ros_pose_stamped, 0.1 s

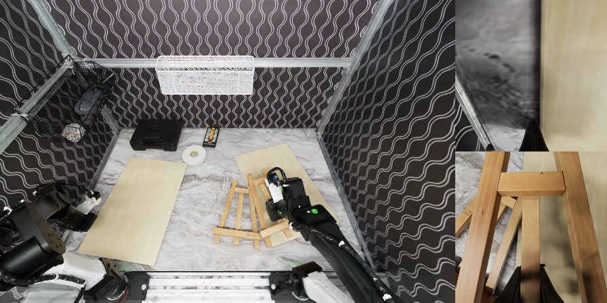R 249 -226 114, 53 21 -82, 35 -94 -1, 19. L 197 486 14, 7 8 -99, -16 -98 -9, 0. Camera -56 -62 800, 63 0 -78, 0 -100 0
right_pose: {position: {x: 0.2487, y: -0.2258, z: 0.1139}, orientation: {x: -0.939, y: -0.171, z: -0.294, w: 0.056}}
right_gripper: {position: 0.0185}
left_pose: {position: {x: 0.1969, y: 0.4860, z: 0.0138}, orientation: {x: -0.995, y: 0.082, z: -0.029, w: 0.043}}
left_gripper: {position: 0.0000}

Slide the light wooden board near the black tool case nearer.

right_pose: {position: {x: 0.2489, y: -0.2260, z: 0.1142}, orientation: {x: -0.939, y: -0.171, z: -0.294, w: 0.056}}
right_gripper: {position: 0.0039}
left_pose: {position: {x: 0.1881, y: 0.4396, z: 0.0115}, orientation: {x: -0.999, y: 0.033, z: -0.028, w: 0.026}}
